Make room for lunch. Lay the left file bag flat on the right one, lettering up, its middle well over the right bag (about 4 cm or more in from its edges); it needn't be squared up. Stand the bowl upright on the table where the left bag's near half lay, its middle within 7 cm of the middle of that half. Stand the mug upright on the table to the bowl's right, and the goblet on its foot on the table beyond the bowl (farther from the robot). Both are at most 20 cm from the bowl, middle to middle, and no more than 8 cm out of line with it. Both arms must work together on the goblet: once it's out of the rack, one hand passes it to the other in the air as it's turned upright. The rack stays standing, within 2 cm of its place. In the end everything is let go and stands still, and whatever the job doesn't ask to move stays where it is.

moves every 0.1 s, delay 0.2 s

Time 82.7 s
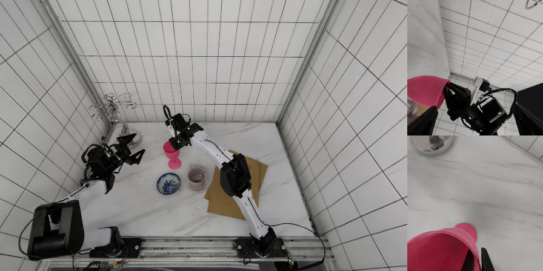C550 R464687396462583542575501566008 L425666380557508582479405524093

R502503494499497498492
R502503495498498498492
R503504495498498498492
R503503496498499498492
R503503496498500498492
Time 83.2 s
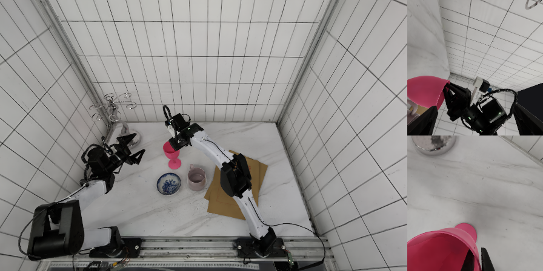C550 R464687395461582541574501567008 L425666380557508582479405524093

R504503496
R503503496
R503503497498500498529
R503503497498500498529
R502501498499500499522
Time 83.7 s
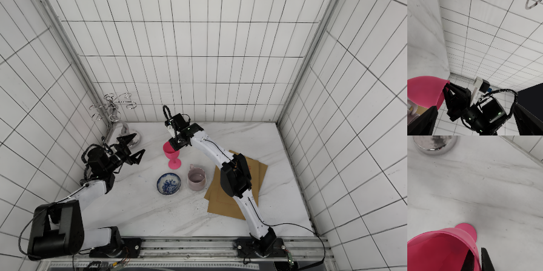C550 R464687395461583541573501568011 L425666380557508582479405524093

R496496504502500502500
R494494507504501503500
R494493507504501503500
R499471502504501503500
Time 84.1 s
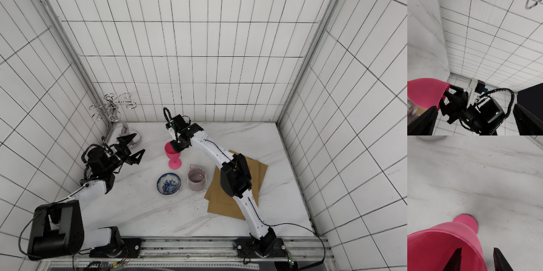C550 R466690392465586537573501568036 L425666380557508582479405524093

R505449497503501503500
R515445486502501503500
R524453477
R532472468
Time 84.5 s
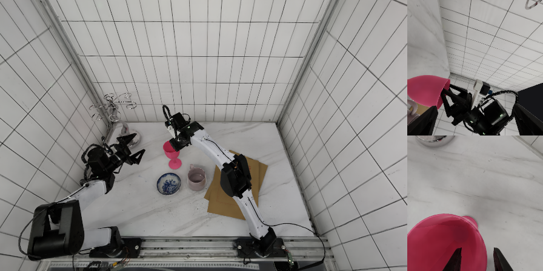C550 R466683393463584539573500568036 L425666380557508582479405524093

R525476475
R519473482502500503500
R517475485503500503500
R517478485503500503500
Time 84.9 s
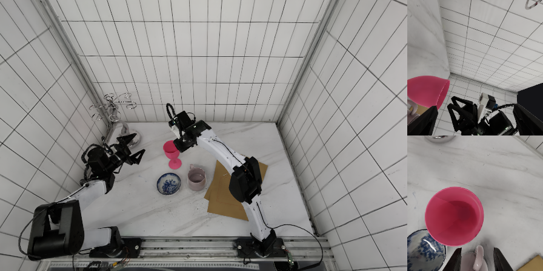C550 R473677384465586537573500568036 L425666380557508582479405524093

R514477487504500504500
R511476491504500504500
R509477494504500504500
R507479496504500504500
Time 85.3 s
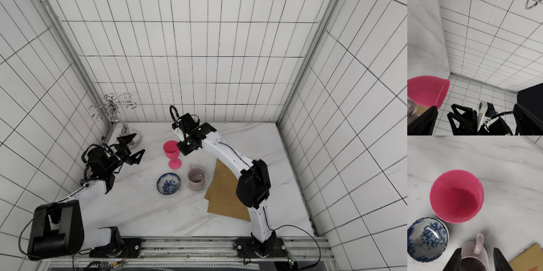C550 R478675378466587536573500568036 L425666380557508582479405524093

R508482495503500503500
R509481495503501503500
R509480494504501504500
R508481495503500504500
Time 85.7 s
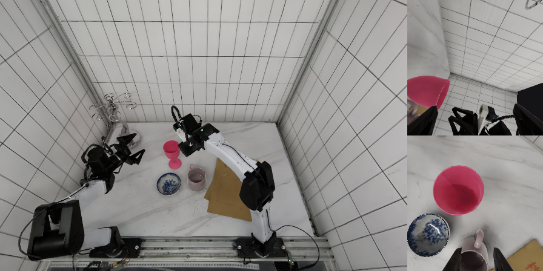C550 R479674377465586537573500568036 L425666380557508582479405524093

R506481498503500504500
R503482501504500504500
R503483502503501503500
R503484502503501503500
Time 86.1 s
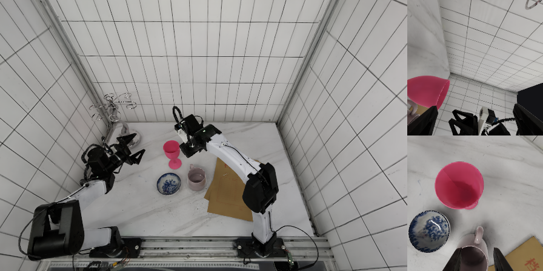C550 R481673375465586537573500568036 L425666380557508582479405524093

R503483501503501503500
R503484501503501503500
R502486501503500503500
R501491501
R499498501
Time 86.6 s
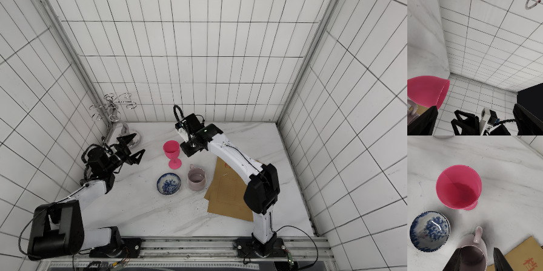C550 R481670375464585539573500568036 L425666380557508582479405524093

R498502501
R498502501
R498502500
R498503500
